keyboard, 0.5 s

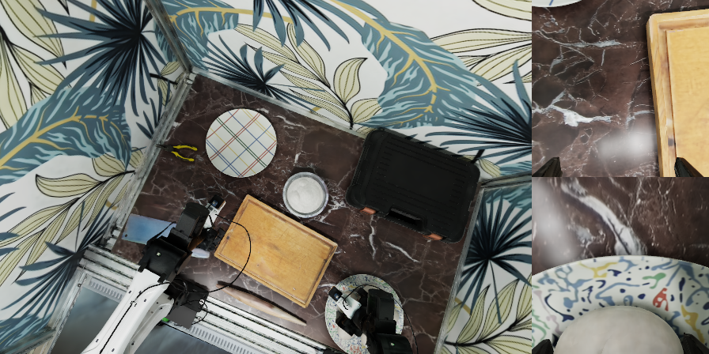R 265 886 -275, -13 99 10, 64 1 77, 83. L -166 796 -15, 19 94 28, 82 1 -57, 79. Camera 909, 0 99 15, 100 0 0

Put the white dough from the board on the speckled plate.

R> d4 r42 s4
